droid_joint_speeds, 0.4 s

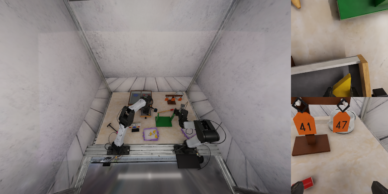R joints 2 89 21 45 17 2, 382 -342 95, 89 -26 -37, -25 -96 8, 88. L joints -34 129 107 -65 11 67, 354 27 62, -5 -19 -98, -98 21 1, 20. Camera -117 59 902, 65 -1 -76, -1 -100 0

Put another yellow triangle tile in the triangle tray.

[0.00, 0.00, 0.00, 0.00, 0.00, 0.00, 0.00, 0.02, -0.80, -0.84, 0.19, 0.21, 0.20, 0.91]
